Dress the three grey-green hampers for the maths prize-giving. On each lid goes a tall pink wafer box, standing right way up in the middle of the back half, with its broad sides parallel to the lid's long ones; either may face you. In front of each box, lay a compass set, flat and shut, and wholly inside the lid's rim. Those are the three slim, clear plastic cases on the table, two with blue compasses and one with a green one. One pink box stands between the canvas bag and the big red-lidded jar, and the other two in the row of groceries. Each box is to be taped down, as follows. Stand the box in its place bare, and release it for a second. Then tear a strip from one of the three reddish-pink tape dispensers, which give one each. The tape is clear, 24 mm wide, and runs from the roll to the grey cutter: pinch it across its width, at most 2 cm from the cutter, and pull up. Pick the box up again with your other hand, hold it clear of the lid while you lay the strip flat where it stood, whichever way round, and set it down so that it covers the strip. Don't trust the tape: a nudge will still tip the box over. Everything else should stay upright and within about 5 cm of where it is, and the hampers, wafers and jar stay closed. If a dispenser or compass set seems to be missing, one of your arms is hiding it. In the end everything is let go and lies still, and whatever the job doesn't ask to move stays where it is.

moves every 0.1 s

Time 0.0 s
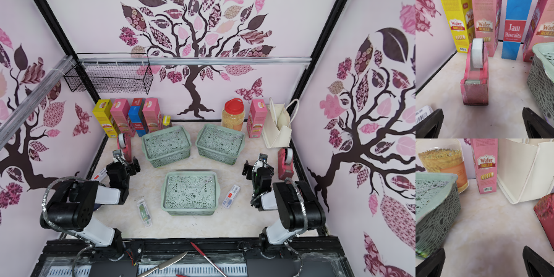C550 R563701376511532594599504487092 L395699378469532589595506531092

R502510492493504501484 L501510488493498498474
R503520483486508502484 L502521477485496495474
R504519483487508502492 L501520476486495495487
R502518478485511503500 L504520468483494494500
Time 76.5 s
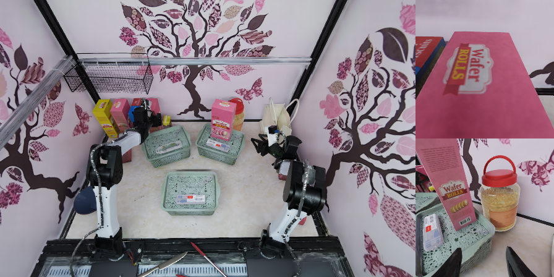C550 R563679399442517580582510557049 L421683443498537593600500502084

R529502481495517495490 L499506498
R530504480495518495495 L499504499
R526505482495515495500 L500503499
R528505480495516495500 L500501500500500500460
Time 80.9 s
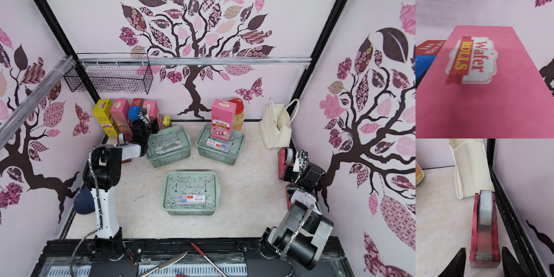C550 R603692366517550585598499480042 L420683436499516599600500501061

L499442481531498500490
L499438479532498500490
L500435477533499500490
L502433474534499500490
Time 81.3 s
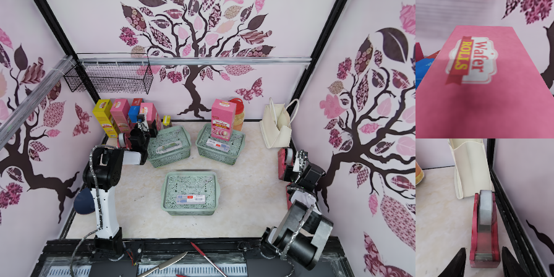C550 R603692366517550585598499480042 L419681430498500600600501502061

L504431469533500500490
L505431464531500500490
L507430462526502500490
L506432471522502499490
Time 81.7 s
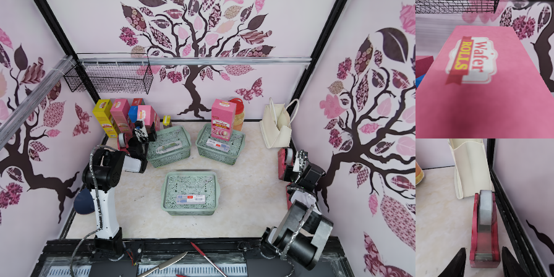C550 R603692366517550585598499480042 L420676422499486599600502502061

L507428471520503499490
L509431469515507498490
L513439462509511499490
L516444464504516499490
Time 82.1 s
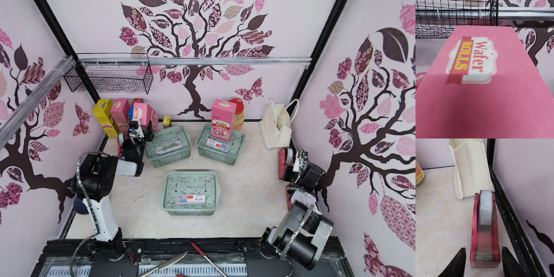C550 R603692366517550585598499480042 L421664413503480598600502497061

L518451468500520498490
L518463477496521499490
L516476483493521499490
L515484489491520500490
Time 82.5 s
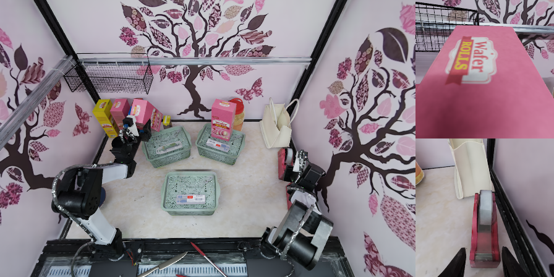C550 R603692366517550585598499480042 L425655406520485597598501480061

L514486491491520501490
L514481493492520501490
L514473495494520501490
L514471496495520502490
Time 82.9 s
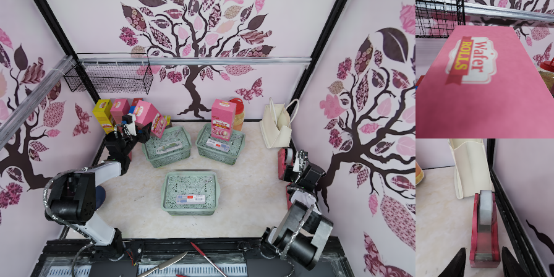C550 R603692366517550585598499480042 L427657405536499593593498464061

L514471496496520502490
L514471496496520503490
L513471495497520504490
L513471496497520505490
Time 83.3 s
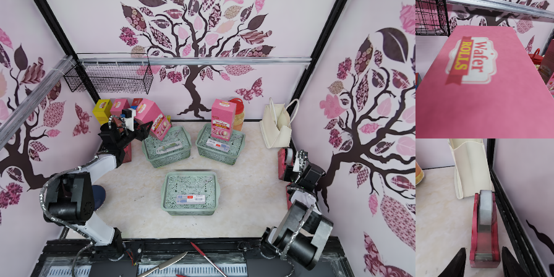C550 R603692366517550585598499480042 L429655406551508586586495449061

L512475497497520506490
L512480498496520506490
L512487499495520507490
L512493499493519507490
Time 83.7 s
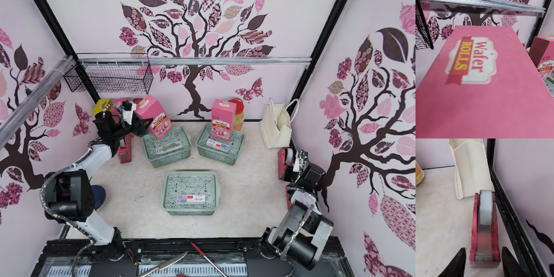C550 R603692366517550585598499480042 L431651407564516575577496436061

L511494498493519507490
L511492497494520507490
L510491496494520507490
L509491495495519507490
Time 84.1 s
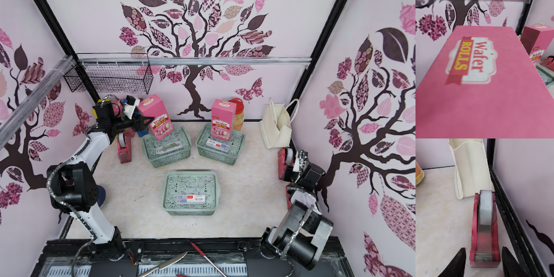C550 R603692366517550585598499480042 L433651409573527563566496425061

L509492494495519506490
L509493493495518506490
L509493492495518505490
L509492491495516504490
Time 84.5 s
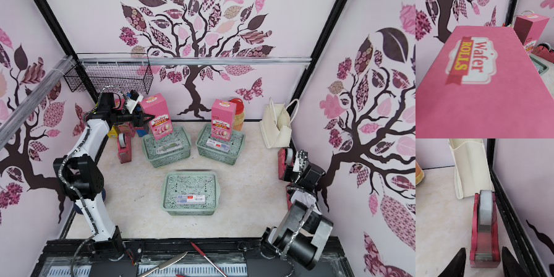C550 R603692366517550585598499480042 L434650412578536551555498417061

L508491491496515503490
L507487495499512502490
L506484499501510501490
L506486496501508499490
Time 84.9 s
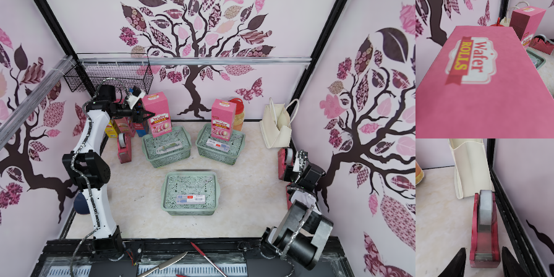C550 R603692366517550585598499480042 L434648415580541545549501413061

L506488492501506497490
L506491488499505496490
L506489489500505496490
L506486490501504496490
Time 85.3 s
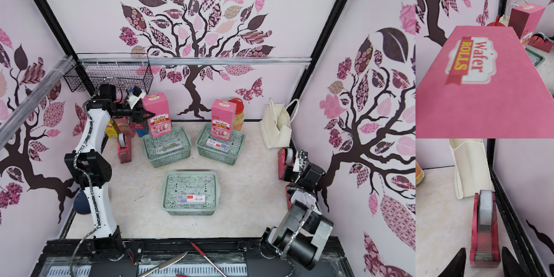C550 R603692366517550585598499480042 L435649415580542543547500412061

L506485491502504496490
L505485493502504496490
L504487494502503497490
L503488496502502498490
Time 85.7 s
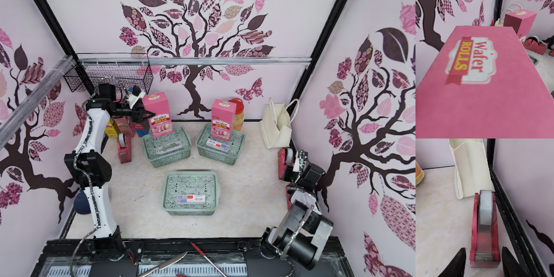C550 R603692366517550585598499480042 L436647413583539541545499411061

L501493498
L500495499
L500496499
L499498500
